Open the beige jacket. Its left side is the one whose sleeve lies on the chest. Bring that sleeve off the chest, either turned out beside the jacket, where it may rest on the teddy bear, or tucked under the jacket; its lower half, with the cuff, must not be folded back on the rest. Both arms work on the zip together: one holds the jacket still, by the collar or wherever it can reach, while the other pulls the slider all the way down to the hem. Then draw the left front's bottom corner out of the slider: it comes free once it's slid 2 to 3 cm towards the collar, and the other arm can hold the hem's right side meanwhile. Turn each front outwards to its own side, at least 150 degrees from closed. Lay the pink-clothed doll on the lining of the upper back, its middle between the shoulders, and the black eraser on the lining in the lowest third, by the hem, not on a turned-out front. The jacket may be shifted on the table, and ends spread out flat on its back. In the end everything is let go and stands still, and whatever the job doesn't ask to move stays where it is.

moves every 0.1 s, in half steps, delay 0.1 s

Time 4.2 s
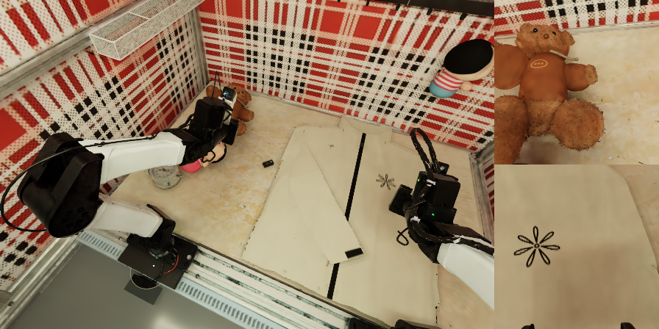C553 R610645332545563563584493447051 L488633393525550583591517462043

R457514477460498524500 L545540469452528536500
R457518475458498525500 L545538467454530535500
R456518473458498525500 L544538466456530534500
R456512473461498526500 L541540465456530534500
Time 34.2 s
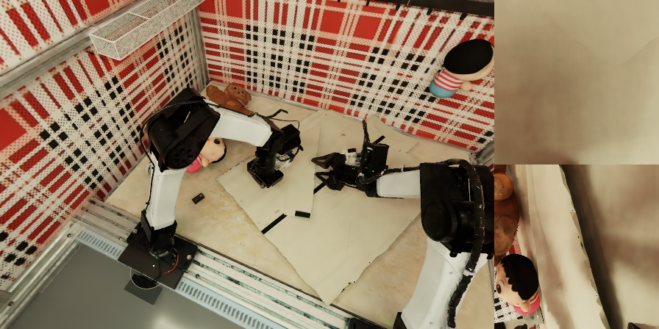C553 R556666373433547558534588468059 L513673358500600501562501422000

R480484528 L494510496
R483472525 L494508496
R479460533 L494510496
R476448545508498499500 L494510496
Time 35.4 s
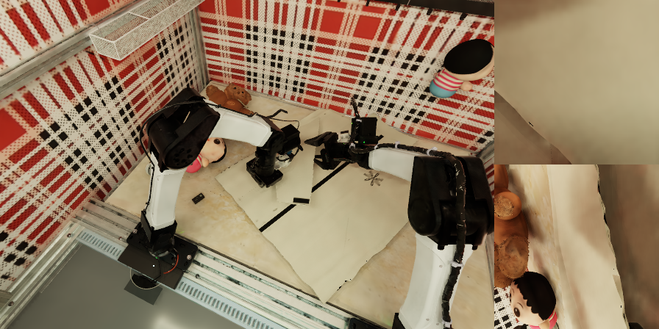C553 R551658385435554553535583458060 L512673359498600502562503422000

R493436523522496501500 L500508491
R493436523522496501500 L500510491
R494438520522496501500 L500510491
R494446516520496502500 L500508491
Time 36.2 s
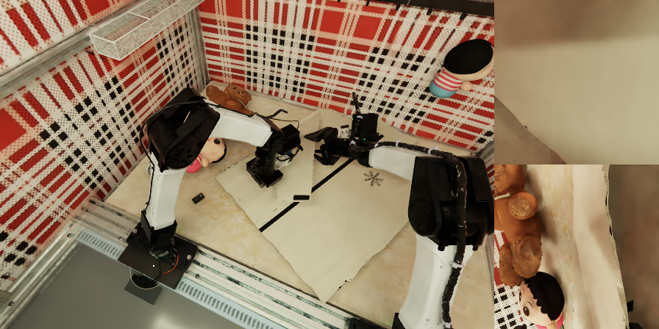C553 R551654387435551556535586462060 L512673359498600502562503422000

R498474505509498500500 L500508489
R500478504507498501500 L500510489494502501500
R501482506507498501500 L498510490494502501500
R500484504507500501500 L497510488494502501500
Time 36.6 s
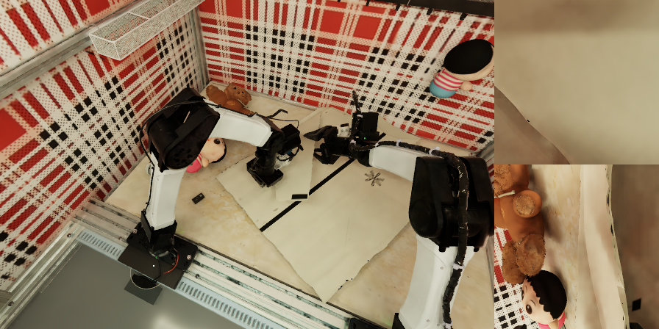C553 R550652387435550556535586464060 L512673359499600503563503423000

R502488504 L495510489495504502500
R502490504 L495510489495504502500
R502492504 L494510487493504503500
R499496503 L492510486493506503500
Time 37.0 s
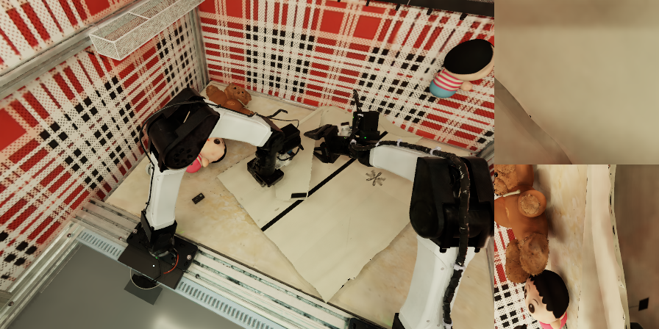C553 R550651388434549557535587466060 L513673359500600503564502423000

L489510485491506504500
L489510485491506504500
L488510483492506506500
L488510483492506506500
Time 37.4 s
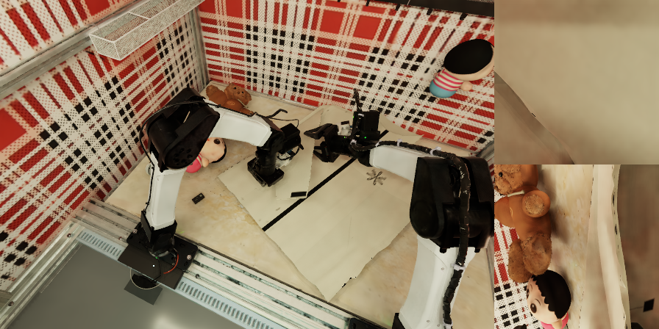C553 R550650388434548558535588467060 L513673360501600504564502424000

L488510483492506506500
L488510483492506506500
L488510483492506506500
L488510483492506506500
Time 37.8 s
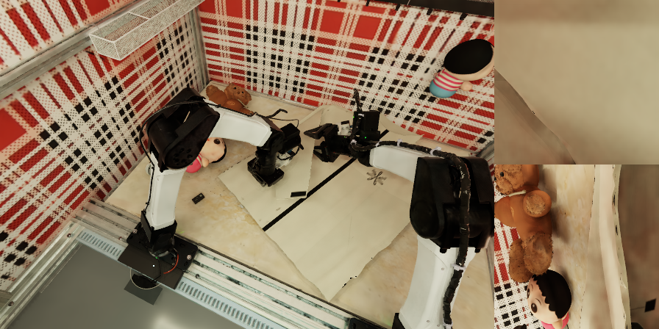C553 R550650388434548558535588467060 L513673360501600504564502424000

L488510483492506506500
R502504499 L488510483492506506500
R502504499 L488484483492506506500
L487458484492506506500
R501504497 L468436477492506506500
R501508497 L453418472493506503500
R503516497495500498500 L454424474494506501500
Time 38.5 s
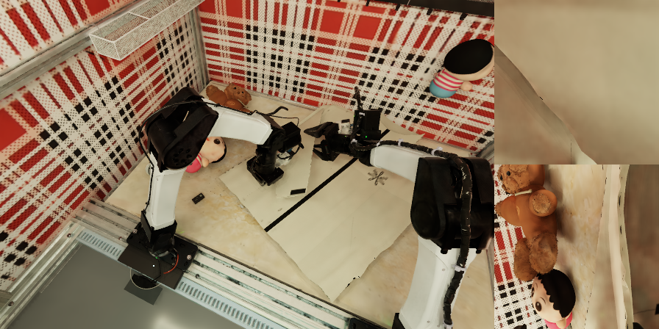C553 R549647389433545559534589471060 L511670358498600501564502423000

R502528495490500498500 L444424472496506500500
R502540490486500497500 L433430472
R502540490484500498500 L434438474
R498502505493512503500 L427428473
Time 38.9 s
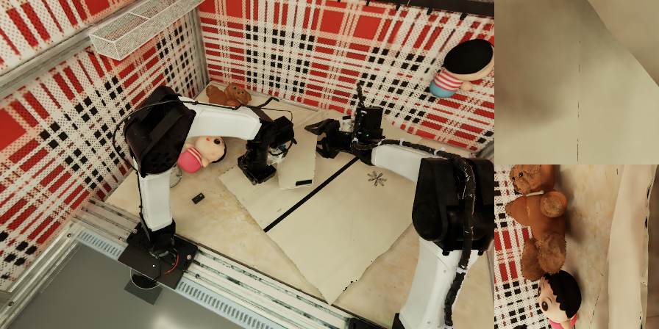C553 R549646389433545560534589471060 L503662353497600499563501422000

R493462523501524506500 L422422471
R480430548509534511500 L408416464
R463402564516536513500 L404412461
R454392575521536513500 L433436470
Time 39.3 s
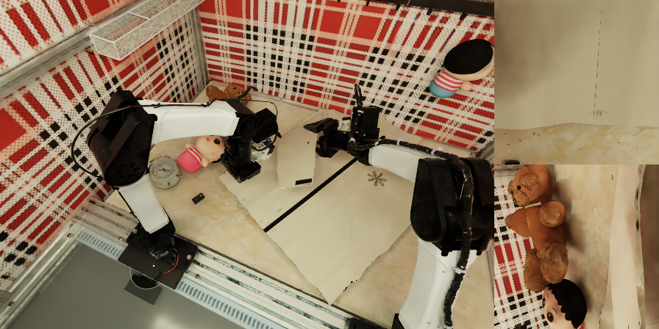C553 R547643392439544566529590466060 L491651350499600500564501423000

R456394580523536512500 L458462479
R468424571518532512500 L477482486496506502500
R470458572514534511500 L485488491
R465478581512534512500 L492486492
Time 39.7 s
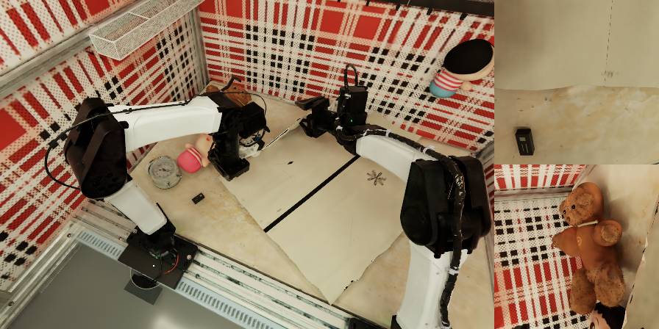C553 R539629401445536576522593472060 L486648348498600500565502424000

R457472582517532510500 L500486489501508497500
R442460587524530511500 L505490487498512496500
R429454588532528512500 L515494480495518493500
R424452590538526512500 L525494472492526491500
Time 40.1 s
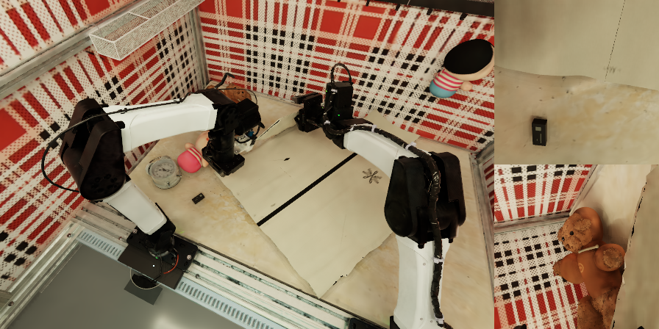C553 R538631409456539581516592464060 L482647352493600504573508432000

R427450573541518513500 L534496463488536488500
R450484546521514508500 L517494484494516492500
R488508542509516507500 L501494502
R508518549504516505500 L497494508
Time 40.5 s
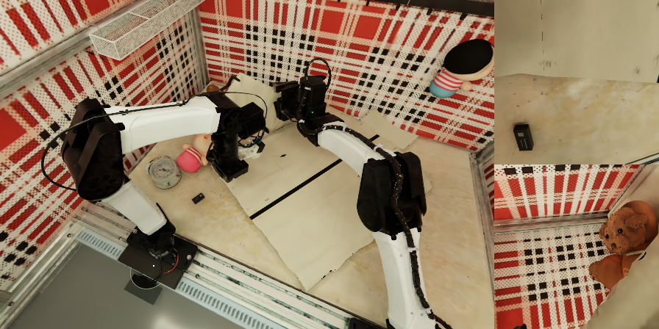C553 R522622419458521588510598481060 L487647346498600498560499420000

R505532541499514503500 L495494509504494500500
R501540532496512502500 L495494509504494500500
R498544525494510501500 L497496508504494500500
R499548522494510501500 L498498505
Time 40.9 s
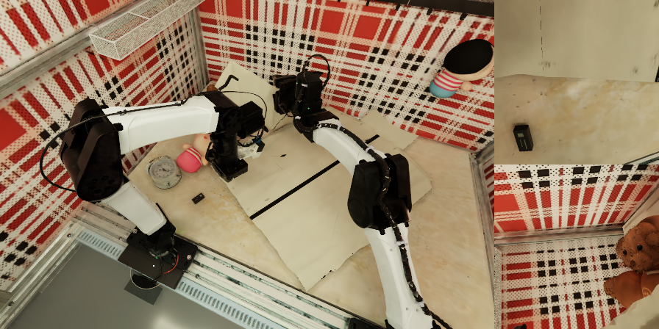C553 R522621424461517590507598484060 L486647346499600498560499420000

R497548523493508499500 L500498504
R494548522493508499500
R492548517491506500500
R493548509491506500500
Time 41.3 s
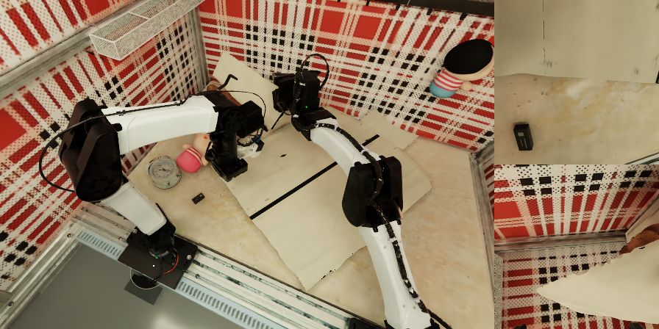C553 R522621427463516591507599485060 L486646347499600499562500421000

R496548506491504500500
R498546505491504500500
R501544506493504499500
R501544506493504499500
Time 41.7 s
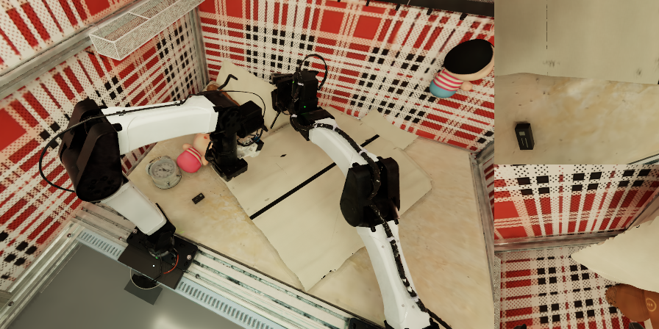C553 R521622427463517591507598484060 L486646347499600499562500422000

R501540506493504499500
R500526504
R498506501
R499492498
